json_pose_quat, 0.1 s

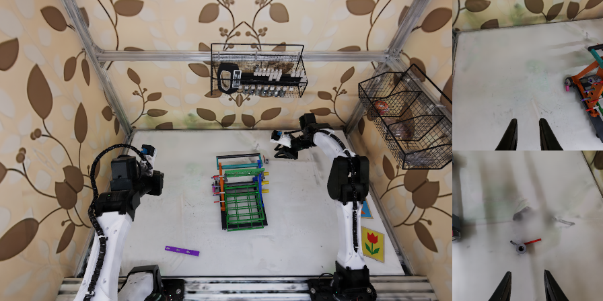R 528 -162 81, 20 64 -74, 98 -19 9, 33. L 301 293 242, 74 -17 -65, -19 -98 4, 22. Camera -130 63 898, 63 0 -77, 0 -100 0
{"right": {"position": [0.528, -0.162, 0.081], "rotation": [0.193, -0.709, -0.606, -0.304], "gripper": 0.033}, "left": {"position": [0.301, 0.293, 0.242], "rotation": [0.060, 0.905, -0.079, 0.414], "gripper": 0.022}}

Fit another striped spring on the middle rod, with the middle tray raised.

{"right": {"position": [0.521, -0.168, 0.055], "rotation": [0.243, -0.718, -0.582, -0.293]}, "left": {"position": [0.299, 0.298, 0.252], "rotation": [0.038, 0.902, -0.078, 0.423]}}
